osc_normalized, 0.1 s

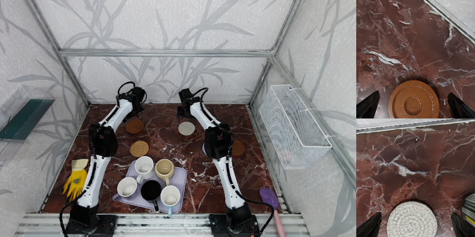R 569 -134 76, 47 -5 -88, -11 -99 0, 93. L 568 233 88, 39 40 -83, 69 -72 -2, 93. Camera -124 -62 877, 64 0 -77, 0 -100 0

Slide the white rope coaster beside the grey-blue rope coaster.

[0.007, 0.003, -0.016, 0.000, 0.000, 0.000, -1.00, 0.000, 0.005, -0.001, 0.002, 0.006, -0.001, -1.00]
